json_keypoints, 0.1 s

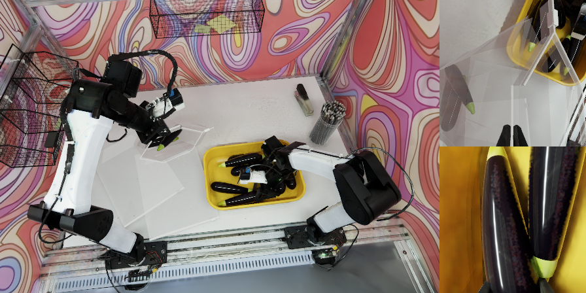R 155 -127 29, -25 52 -82, 95 -6 -32, 37. L 273 143 314, 19 -43 -88, -91 -42 1, 1. Camera -114 14 865, 50 -3 -86, -10 -99 -3
{"right": {"points": [184.9, -189.7, 126.9, 128.4, -125.5, 38.2, 182.1, -128.6, 19.9]}, "left": {"points": [250.7, 194.4, 420.2, 263.9, 138.1, 314.6, 283.1, 147.0, 314.3]}}

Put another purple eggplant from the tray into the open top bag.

{"right": {"points": [184.0, -186.4, 129.2, 133.0, -124.2, 38.0, 169.9, -126.6, 24.2]}, "left": {"points": [250.4, 194.4, 420.2, 264.3, 138.3, 314.5, 282.5, 146.7, 314.3]}}
